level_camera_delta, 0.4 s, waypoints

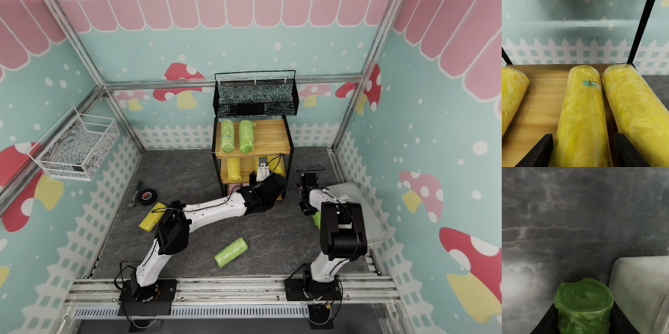R 274 862 469, 32 91 27, 86 -39 31, 40. L 32 684 537, -4 32 95, 100 1 4, 58. Camera 893, -1 77 64, 100 2 0

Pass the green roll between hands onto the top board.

R477452481496500503460 L499485452500500502501
